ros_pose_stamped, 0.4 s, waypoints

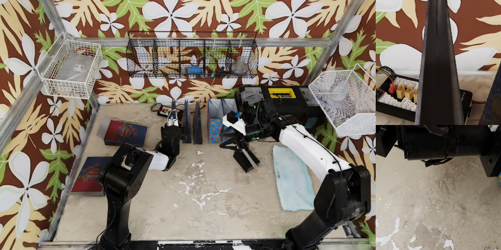R 339 -73 224, 8 86 -51, 98 -15 -11, 52. L 511 123 132, 98 1 -18, 1 -100 0, 26. Camera -107 68 878, 62 -1 -78, -1 -100 0
right_pose: {position: {x: 0.3386, y: -0.0733, z: 0.2239}, orientation: {x: -0.677, y: -0.545, z: -0.343, w: 0.356}}
right_gripper: {position: 0.0521}
left_pose: {position: {x: 0.5113, y: 0.1231, z: 0.1317}, orientation: {x: -0.769, y: -0.002, z: -0.639, w: 0.005}}
left_gripper: {position: 0.0264}

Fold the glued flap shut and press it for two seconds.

right_pose: {position: {x: 0.3178, y: -0.0734, z: 0.2187}, orientation: {x: -0.687, y: -0.527, z: -0.298, w: 0.402}}
right_gripper: {position: 0.0515}
left_pose: {position: {x: 0.5130, y: 0.1216, z: 0.1253}, orientation: {x: -0.770, y: 0.002, z: -0.637, w: 0.005}}
left_gripper: {position: 0.0228}
